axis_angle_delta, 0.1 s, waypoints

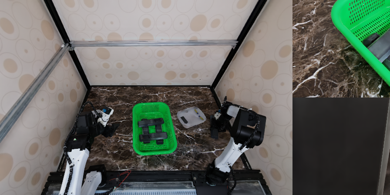R 301 -439 13, -1 0 -100, -29 -96 0, 47. L 247 244 225, 69 -45 -57, -55 -83 -1, 74. Camera -129 65 881, 65 -1 -76, -1 -100 1

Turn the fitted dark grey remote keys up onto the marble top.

right position: 0.0 0.5 4.7; rotation: -0.56 -0.83 -0.02 0.7; gripper: 0.2
left position: 0.0 0.0 0.0; rotation: -0.99 -0.03 -0.12 0.2; gripper: 7.5
